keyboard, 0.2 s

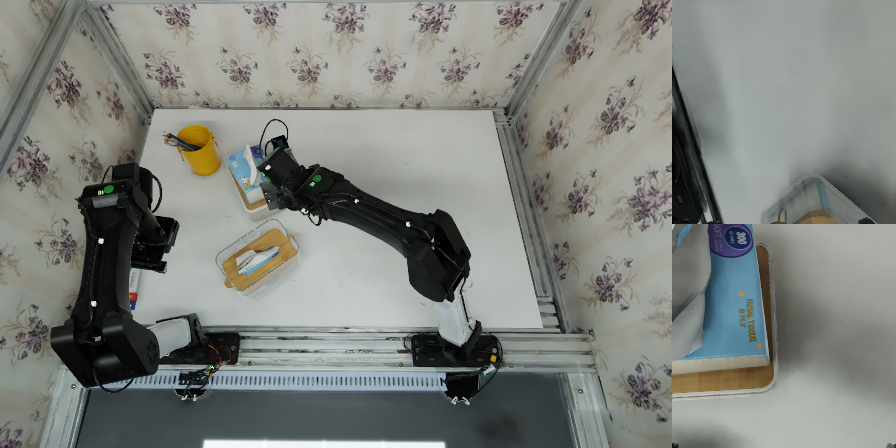R -112 786 516, -24 73 64, 93 -3 38, 88. L -376 792 332, -6 100 0, 12 1 99, 58. Camera 965, 0 89 46, 100 1 0

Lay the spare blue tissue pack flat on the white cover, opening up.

R> d34 f1 w32 e5 L> x1
